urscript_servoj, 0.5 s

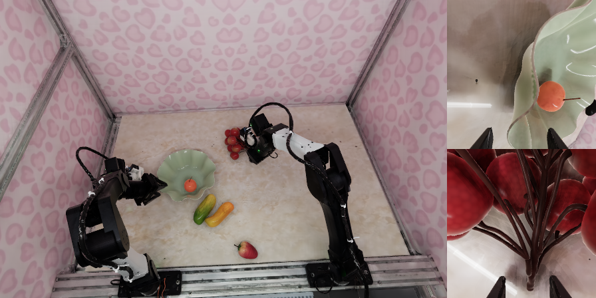R joints 24 130 101 -43 -4 -13, 459 -84 21, 25 20 -95, 61 -80 -1, 37. L joints 18 91 50 -37 41 -19, 308 287 67, 33 -58 -75, 41 -62 66, 47. Camera -136 47 949, 57 0 -82, -4 -100 -3
servoj([0.4202, 2.2693, 1.7580, -0.7426, -0.0778, -0.2192]) # right
rq_move(153) # right
servoj([0.3102, 1.5883, 0.8660, -0.6534, 0.7117, -0.3282]) # left
rq_move(125) # left

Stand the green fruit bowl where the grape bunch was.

servoj([0.1744, 1.7375, 1.3258, -0.9375, -0.3118, -0.9320]) # right
rq_move(147) # right
servoj([0.2707, 1.6174, 0.8194, -0.5075, 0.6907, -0.4085]) # left
rq_move(128) # left
